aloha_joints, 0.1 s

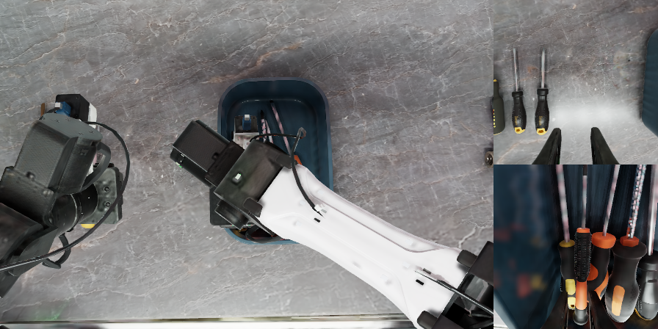R joints 54 114 81 -56 -5 52, 211 1 41, -5 6 -100, 2 -100 -6, 22. L joints -29 71 52 -51 -4 -27, 242 188 122, 32 -10 -94, -2 -99 10, 31. Camera 159 -1 777, 16 0 -99, -1 -100 0
[-0.499, 1.237, 0.908, -0.889, -0.065, -0.468, 0.33, 0.940, 1.991, 1.410, -0.972, -0.079, 0.903, 0.23]

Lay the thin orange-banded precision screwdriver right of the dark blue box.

[-0.503, 1.238, 0.912, -0.913, -0.051, -0.486, 0.33, 0.940, 1.998, 1.408, -0.981, -0.077, 0.905, 0.22]
